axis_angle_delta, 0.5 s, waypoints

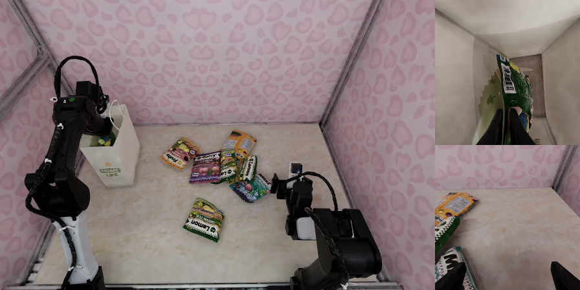R 383 -325 91, 94 -7 -32, -7 -100 1, 93. L 510 369 219, 43 20 -88, -2 -97 -23, 11. Camera -116 -66 880, 64 1 -77, -1 -100 -1

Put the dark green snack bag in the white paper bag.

right position: 0.0 0.0 0.0
left position: -2.6 -1.0 -3.2; rotation: -0.09 0.97 -0.24 5.8; gripper: 0.8
